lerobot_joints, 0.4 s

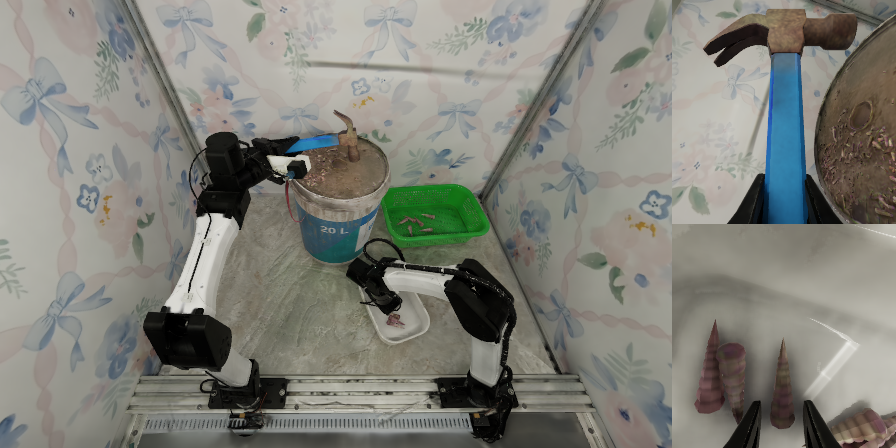R joints 49 113 71 -52 17 102, 256 -91 17, 18 -25 -95, -79 -61 1, 30. L joints -3 89 97 -9 40 75, 449 171 479, 72 -69 -1, -20 -19 -96, 25. Camera -119 78 884, 63 -1 -78, 0 -100 1
{"right_j1.pos": 48.7, "right_j2.pos": 112.6, "right_j3.pos": 71.3, "right_j4.pos": -52.4, "right_j5.pos": 17.5, "right_j6.pos": 101.8, "right_grip.pos": 32, "left_j1.pos": -3.4, "left_j2.pos": 88.8, "left_j3.pos": 97.1, "left_j4.pos": -8.7, "left_j5.pos": 39.6, "left_j6.pos": 74.6, "left_grip.pos": 27}

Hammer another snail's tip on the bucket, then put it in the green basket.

{"right_j1.pos": 48.6, "right_j2.pos": 112.6, "right_j3.pos": 71.8, "right_j4.pos": -52.9, "right_j5.pos": 17.3, "right_j6.pos": 101.7, "right_grip.pos": 0, "left_j1.pos": -3.4, "left_j2.pos": 88.8, "left_j3.pos": 97.1, "left_j4.pos": -8.7, "left_j5.pos": 39.6, "left_j6.pos": 74.6, "left_grip.pos": 0}
